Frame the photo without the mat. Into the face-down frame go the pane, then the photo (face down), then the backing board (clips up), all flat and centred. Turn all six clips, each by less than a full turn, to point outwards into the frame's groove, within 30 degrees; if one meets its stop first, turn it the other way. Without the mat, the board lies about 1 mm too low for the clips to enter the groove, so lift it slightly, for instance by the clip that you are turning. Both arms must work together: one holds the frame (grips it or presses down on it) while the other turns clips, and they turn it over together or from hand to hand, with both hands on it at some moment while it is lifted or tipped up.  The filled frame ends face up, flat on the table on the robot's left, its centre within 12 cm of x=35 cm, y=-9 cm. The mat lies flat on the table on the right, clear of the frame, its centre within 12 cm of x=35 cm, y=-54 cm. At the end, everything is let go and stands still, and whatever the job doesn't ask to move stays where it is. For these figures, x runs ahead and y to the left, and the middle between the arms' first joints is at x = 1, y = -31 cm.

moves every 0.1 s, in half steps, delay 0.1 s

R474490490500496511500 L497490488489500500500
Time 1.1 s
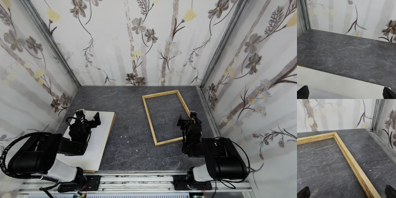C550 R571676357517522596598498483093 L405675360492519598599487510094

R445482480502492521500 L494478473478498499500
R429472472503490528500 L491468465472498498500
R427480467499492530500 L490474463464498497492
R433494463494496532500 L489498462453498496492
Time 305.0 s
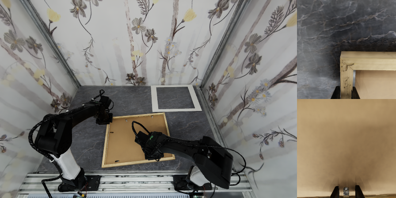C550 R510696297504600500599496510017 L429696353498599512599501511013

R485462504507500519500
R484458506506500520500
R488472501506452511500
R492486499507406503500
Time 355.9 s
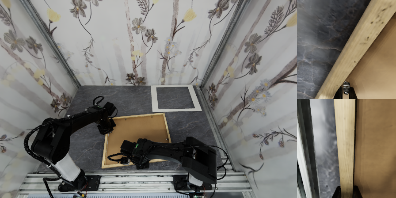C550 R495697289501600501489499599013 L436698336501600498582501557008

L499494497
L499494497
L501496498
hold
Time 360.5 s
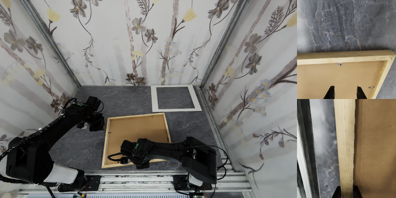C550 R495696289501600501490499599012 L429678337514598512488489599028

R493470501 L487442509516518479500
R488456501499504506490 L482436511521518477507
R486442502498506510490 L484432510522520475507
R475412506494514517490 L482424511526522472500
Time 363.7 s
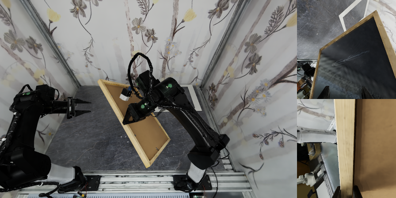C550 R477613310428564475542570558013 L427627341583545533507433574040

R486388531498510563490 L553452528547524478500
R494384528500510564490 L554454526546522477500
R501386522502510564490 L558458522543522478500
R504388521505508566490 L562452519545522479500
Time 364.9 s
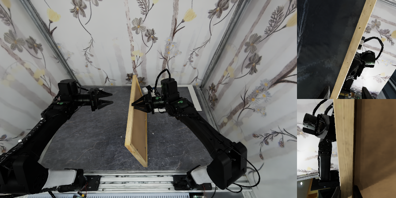C550 R483616336402518497518598495013 L458616347598512516505407535040

R509450495513498530490 L552474510542516490500
R504456486512496523490 L542482510539512491500
R502458481511494518490 L537482510536510492500
R501462478511494514490 L537486510534510493500
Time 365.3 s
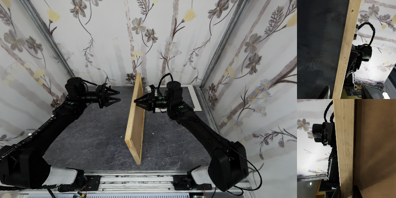C550 R485614339400507502507600494013 L467613348600506508504403523040

R501466478512494512490 L535488509531508494500
R500468476511494509490 L527484508531504494500
R498468475511492509490 L523480508531504494500
R498470475511492509490 L520478509531504494500
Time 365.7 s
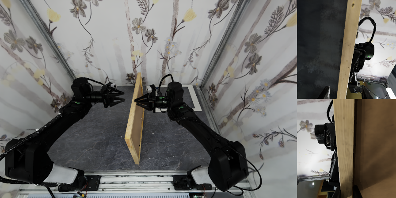C550 R486614340400505502505600493013 L472614348600504503504402518040

R498470475512492508490 L522480510529504493500
R498470475512492508490 L522478510531504494500
R500470476512494508490 L518476508529502493500
R500472480512494508490 L512474508529500493500
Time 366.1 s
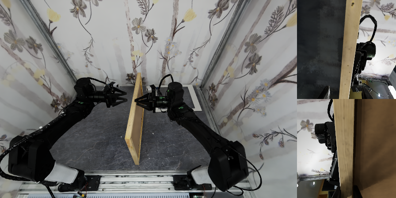C550 R486614339400504502504600493013 L475615348600504501503401515040

R498472484513496506490 L507476508527500493500
R498476490514498504490 L506478507525500494500
R500478496515502505490 L504480506522500495500
R500480500515502505490 L504482506521500496500
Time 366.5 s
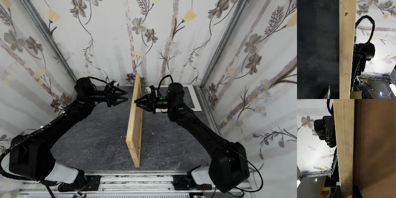C550 R486613337400503498503600491013 L476614348600503501502401512040

R503480503515504505490 L504482506521500496500
R502484505514504504490 L504482506521500496500
R502486505512504503490 L503484503520500496500
R502490505510504502490 L502486501515500496500
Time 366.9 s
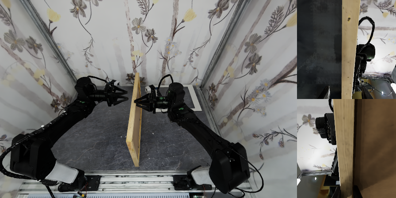C550 R486611336400502498502600494013 L476613349600502501502400509040

R500494504508502501490 L500490500510500498500
R500496504506502501490 L500496500
R500498504
R500498504
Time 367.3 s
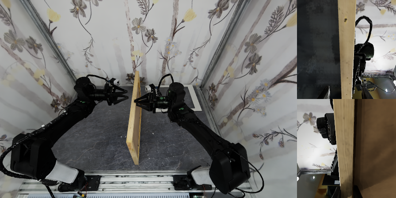C550 R486610336400501498501600497013 L476612349600501501501400503040

R500498504
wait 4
L504500500
L512500499
L517498497498500504500
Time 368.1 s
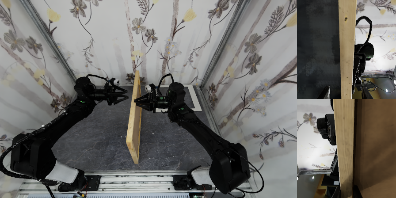C550 R486610336400501499501600498013 L476612349600500501500400502040

L514500498
L513502499
L513508501
L517508501
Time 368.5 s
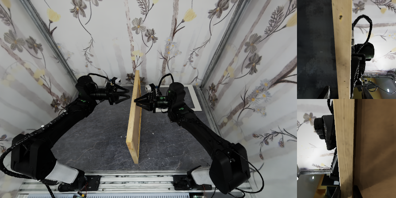C550 R486610336400501499501600498013 L479611349600501500501400501040

L515506500
L515504500
L514504502
L517504501
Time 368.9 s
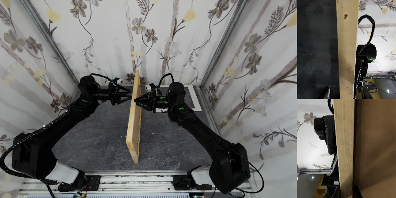C550 R486610336400501499501600499013 L482611348600502500502400502040

L514504502
L514506502
L514504502
L517504501
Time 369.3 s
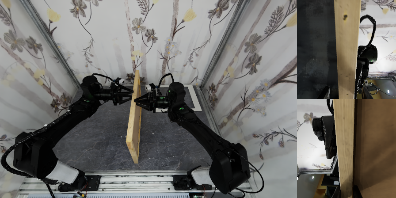C550 R486610336400501499501600498013 L484611348600502501502400502040

L513504499
L511504500
L508504497
L508502497
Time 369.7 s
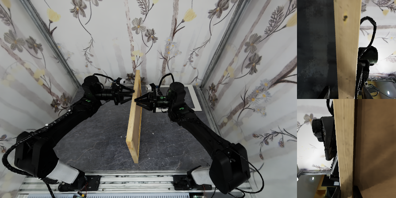C550 R486610337400501499501600498013 L485611349600502502502400502040

L506502496
L507502494
L500500500500500500500
hold
